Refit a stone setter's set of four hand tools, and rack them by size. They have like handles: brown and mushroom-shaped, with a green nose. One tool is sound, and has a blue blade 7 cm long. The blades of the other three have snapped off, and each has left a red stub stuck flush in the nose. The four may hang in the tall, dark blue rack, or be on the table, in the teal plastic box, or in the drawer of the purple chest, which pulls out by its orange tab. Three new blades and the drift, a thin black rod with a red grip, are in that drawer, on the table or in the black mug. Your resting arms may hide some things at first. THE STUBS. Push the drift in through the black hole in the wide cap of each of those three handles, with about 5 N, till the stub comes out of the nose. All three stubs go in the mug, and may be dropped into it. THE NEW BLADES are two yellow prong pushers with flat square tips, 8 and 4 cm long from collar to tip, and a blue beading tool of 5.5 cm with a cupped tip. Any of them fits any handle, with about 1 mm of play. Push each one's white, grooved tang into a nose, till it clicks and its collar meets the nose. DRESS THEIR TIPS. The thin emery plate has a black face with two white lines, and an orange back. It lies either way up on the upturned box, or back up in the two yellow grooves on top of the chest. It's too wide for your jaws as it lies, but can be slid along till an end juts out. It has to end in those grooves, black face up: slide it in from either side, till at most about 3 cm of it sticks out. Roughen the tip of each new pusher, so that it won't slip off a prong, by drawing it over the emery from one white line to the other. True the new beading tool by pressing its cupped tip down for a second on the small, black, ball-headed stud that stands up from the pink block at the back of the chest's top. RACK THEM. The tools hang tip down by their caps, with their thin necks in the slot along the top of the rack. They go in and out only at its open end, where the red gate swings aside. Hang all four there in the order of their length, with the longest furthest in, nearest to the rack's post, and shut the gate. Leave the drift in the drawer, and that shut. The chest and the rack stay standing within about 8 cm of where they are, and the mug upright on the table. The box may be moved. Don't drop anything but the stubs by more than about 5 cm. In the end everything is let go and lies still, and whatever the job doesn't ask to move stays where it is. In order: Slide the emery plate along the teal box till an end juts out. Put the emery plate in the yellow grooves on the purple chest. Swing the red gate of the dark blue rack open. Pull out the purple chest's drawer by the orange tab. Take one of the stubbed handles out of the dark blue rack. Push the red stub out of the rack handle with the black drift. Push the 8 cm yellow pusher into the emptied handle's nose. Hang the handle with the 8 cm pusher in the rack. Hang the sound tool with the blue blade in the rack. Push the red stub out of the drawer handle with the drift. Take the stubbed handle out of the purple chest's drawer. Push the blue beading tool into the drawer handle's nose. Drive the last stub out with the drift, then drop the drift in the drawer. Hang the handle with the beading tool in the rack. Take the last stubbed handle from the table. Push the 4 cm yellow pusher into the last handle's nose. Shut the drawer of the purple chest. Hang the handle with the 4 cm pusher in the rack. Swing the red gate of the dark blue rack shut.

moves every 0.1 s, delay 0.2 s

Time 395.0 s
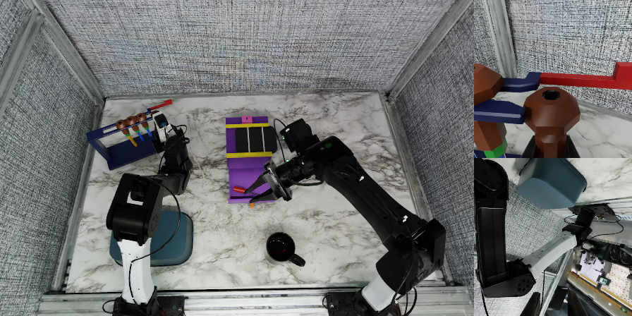C563 R504677303421551466556538427022 L430703380449507586586504550020

R498550500517497474500 L501478500507502499490
R501548501517497475492 L500479500506501499490
R503549502517497475492 L499479500506501499490
R505547503518497475500 L499479500506500499490
R506544503519497475500 L499479500506500499490
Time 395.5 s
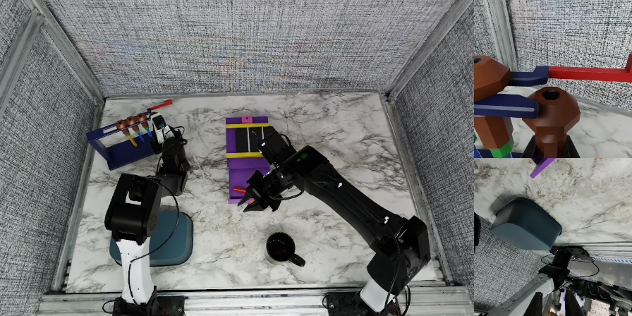C563 R501692301441576474570533437014 L430703380451507587587504549020

R507540504519497475500 L499480499506500499490
R508537506520496476500 L499481499505500499490
R510535507520496476500 L499482500505500499490
R511532508521496477500 L499484501505500499490
R511529508522496477494 L499484501505499499490
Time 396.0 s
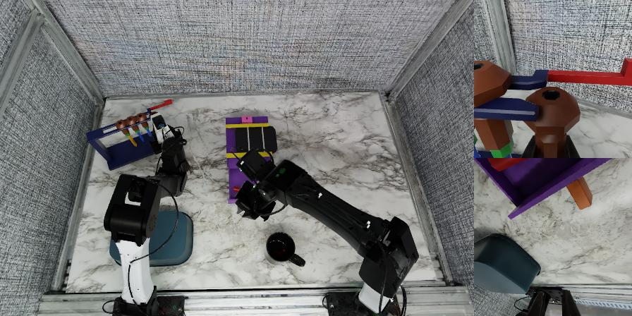C563 R500704301463592489581526448014 L430702379452506587588503548020

R511526509522496477494 L499485501505499499490
R511522510523495477500 L499485501505499499490
R511520510523495478500 L499485501505499499490
R511516511524495478500 L499486501505499499490
R511513511524495478500 L499486501505499499490
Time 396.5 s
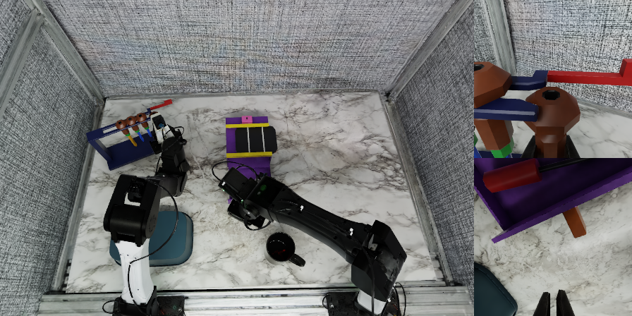C563 R501711301485598510590518460007 L430702379452506587588503548020

R510509511525495479500 L499486501505499499490
R510506511526495479500 L499486501505499499490
R510503511526495480500 L499486501505499499490
R510502512527495480500 L499487501505499499490
R512510518523497482493 L499487501505499500490
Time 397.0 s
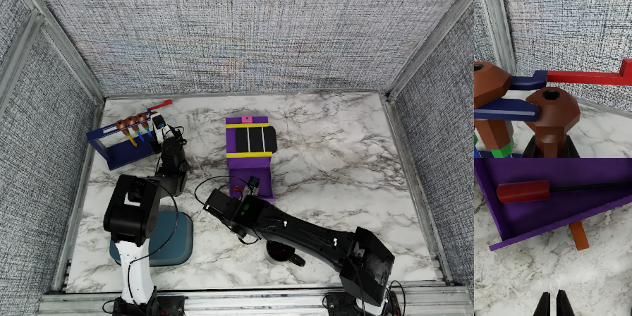C563 R501714302502594535595509471007 L430702379452506587588503548020

R513517524520498485493 L499487501504500500490
R513519529515499489500 L499488501504500500490
R511516529511500492500 L500489501504500499490
R508507530508500495500 L501491502504500499490
R507502529507500496500 L502493502503501500490
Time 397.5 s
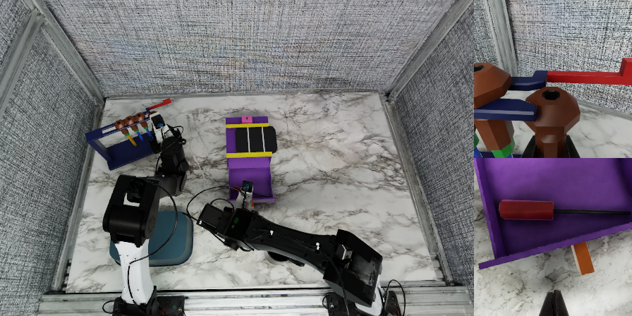C563 R502720308511585551597501477000 L429701379451506587587503549020

R505499532506500496500 L503494502
R502496537506500497500 L503496502
R500495544506500497500 L502500501
R500495548506500498500 L502502501
R500495550505500498500 L502503500
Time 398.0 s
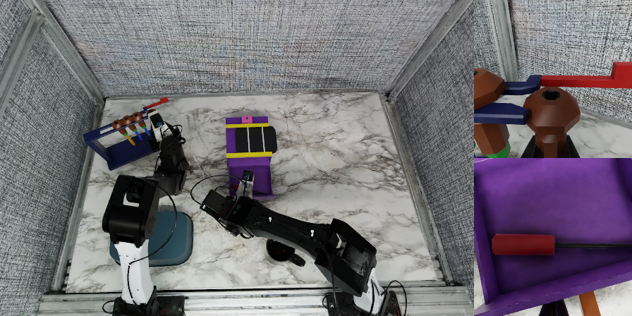C563 R503721318513585552597499476000 L429698380451503587587501549020

R500495549505500498500 L501503500
R501495535505500498500 L497514498495499500490
R501495530504499498500 L500523499492500501490
R501495527504499498500 L500522499493500501490
R500496530504500498500 L500521499493500501490
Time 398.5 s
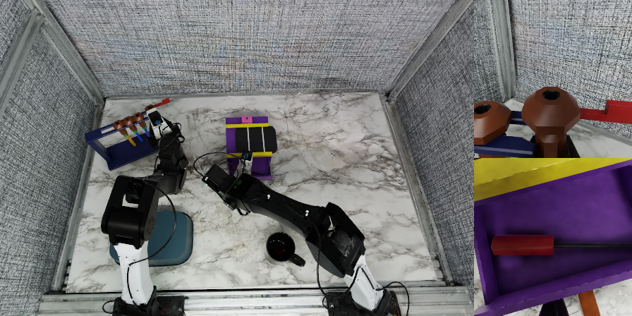C563 R503721333513584553597500476000 L430693380451498587587497548020

R501496525504501498500 L499519498494500501490
R502496521503500498500 L498518498495499500490
R502496517503500498500 L497516498496499500490
R502496517503500498500 L497515498496499500490
R502497516504501499500 L497515498496499500490
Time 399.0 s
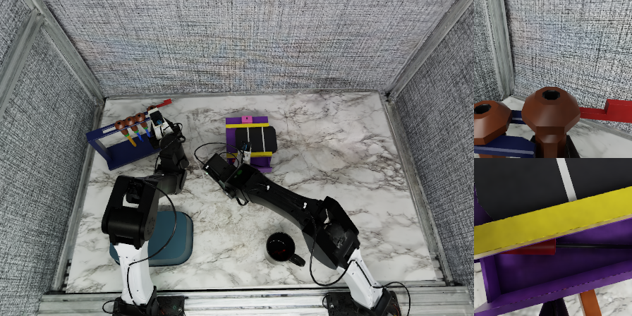C563 R502721340513584553597499477000 L431695380452500588588499548020

R502497515504501499500 L497515498496499500490
R502497516504501499500 L498515499496499500490
R501496518504502499500 L498515499495499501490
R501496518504502499500 L500515500495500501490
R502496514504502499500 L500514500495500501490
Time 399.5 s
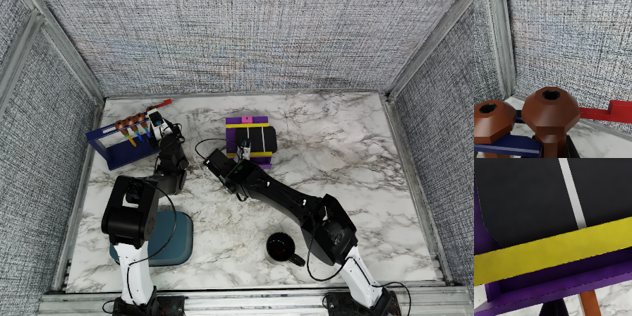C563 R502721344513584553598499478000 L430694380451499587587498549020

R502497510504501499500 L500514500495500501490
R502497508504501498500 L500514500495500501490
R502497508504501499500 L500514500495500501490
R502497508504501499500 L500512500495500501490
R502497508504502499500 L501509500496500501490
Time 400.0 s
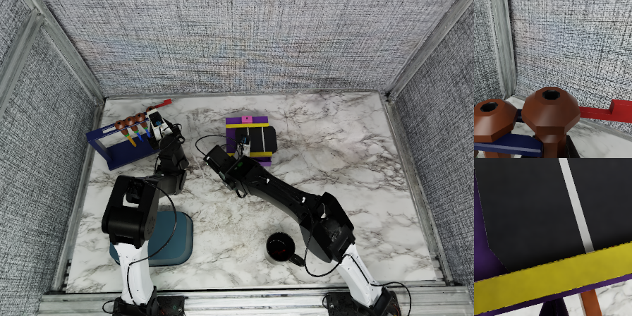C563 R502721345513584553598499478000 L430696380451499587587498549020

R502497507504502499500 L503504500
R502497507504502499500 L505500501
R502497506503502499500 L505499501
R502497505 L505498501
R502497504 L504498501
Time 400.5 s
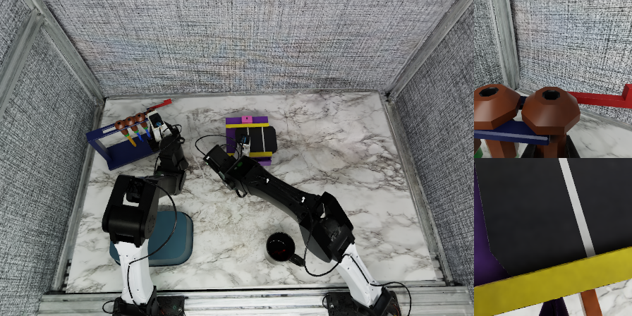C563 R502721346513583554597499478000 L429698380450502587587501550020

R502498501 L503499501
R501498500 L502498501
L501498501
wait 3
L500502500
L500506500501500500490
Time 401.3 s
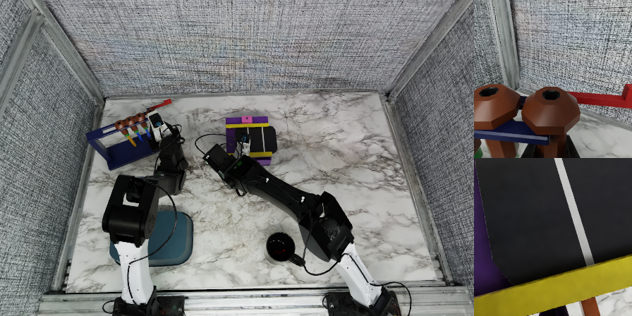C563 R502720347514582555597499477000 L429698380450502587587501550020

L500506500
L500505500
L495505498
L491504496
L488504494
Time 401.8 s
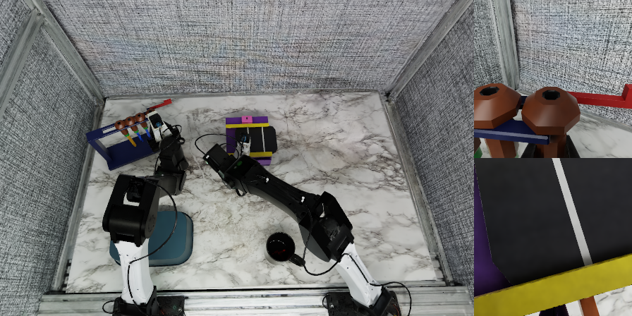C563 R502720347514582555597499476000 L429698380450502587587500550020

L487505493
L486505493
L484504492
L483503492498498500490
L482502491498497500490
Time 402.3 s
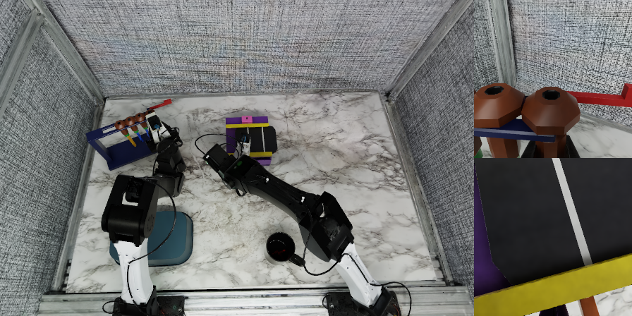C563 R502720347514582555597499476000 L428698379453500588588499547020

L481501491498497500490
L479500491498496500490
L479500491498495500490
L479500491498493500490
L479500491499492500490
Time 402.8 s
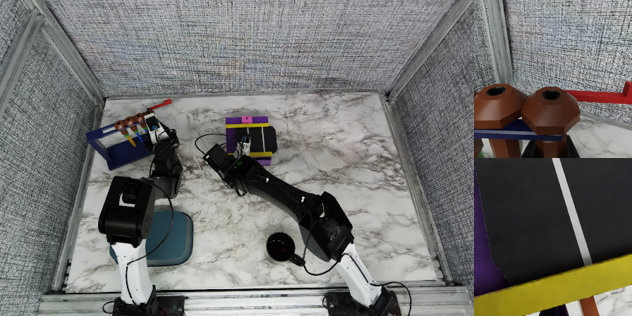C563 R502720347514582555597499476000 L428698379457500590590499543020

L479500491499492500490
L479500491499492500490
L479500491499492500490
L480500492499492499490
L484500494499494499490
L496500498
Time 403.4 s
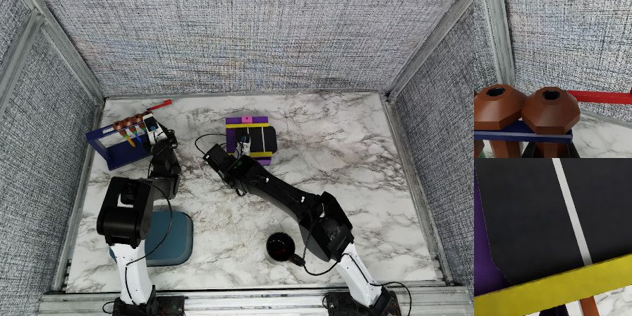C563 R502720347514582555597499476000 L423698377453501588588500547020

L505500501
L507500502
L507500502
L507500502
L506500502
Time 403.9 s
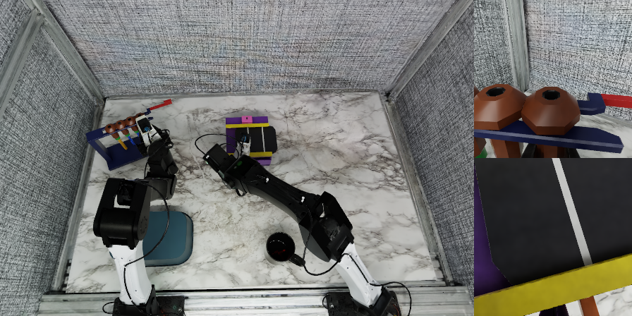C563 R502720347514582555597499476000 L421698376450502586586500550020

L506500502
L506500502
L505500502
L504500502
L503500502
L502500502
hold
hold
L502500501
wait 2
L501499501500500501514
L501499501500500501512
L501500501500500501510
L500496501
